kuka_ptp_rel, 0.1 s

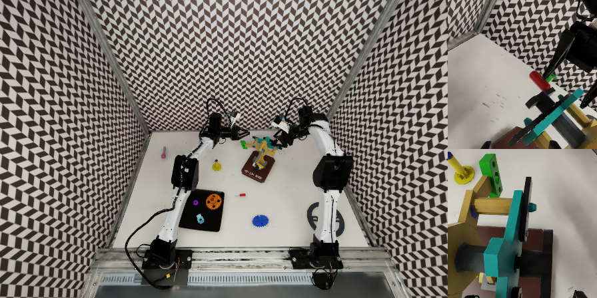R joints -2 133 132 -73 -47 -58, 506 -193 174, 20 71 -68, 90 -40 -15, 61. L joints -19 151 133 1 63 -18, 561 -51 175, 11 -98 -13, -82 -17 55, 37. Camera -120 56 881, 63 1 -78, 0 -100 -2

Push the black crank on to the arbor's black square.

R: GRIP(61.0)
L: GRIP(38.2)
